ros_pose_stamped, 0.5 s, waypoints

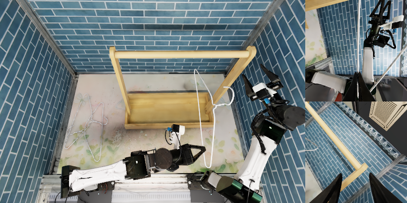R 357 -371 553, 84 48 26, 13 -64 76, 59. L 109 -187 414, 28 -96 -10, -9 -13 99, 3. Camera 0 0 1038, 44 -1 -90, -1 -100 1
right_pose: {position: {x: 0.3570, y: -0.3709, z: 0.5528}, orientation: {x: 0.459, y: 0.399, z: 0.780, w: 0.149}}
right_gripper: {position: 0.0589}
left_pose: {position: {x: 0.1093, y: -0.1869, z: 0.4141}, orientation: {x: 0.739, y: 0.058, z: 0.135, w: 0.658}}
left_gripper: {position: 0.0032}

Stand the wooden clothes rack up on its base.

right_pose: {position: {x: 0.3318, y: -0.3798, z: 0.5688}, orientation: {x: 0.471, y: 0.397, z: 0.782, w: 0.095}}
right_gripper: {position: 0.0573}
left_pose: {position: {x: 0.1527, y: -0.2353, z: 0.4138}, orientation: {x: 0.714, y: 0.082, z: 0.096, w: 0.688}}
left_gripper: {position: 0.0000}
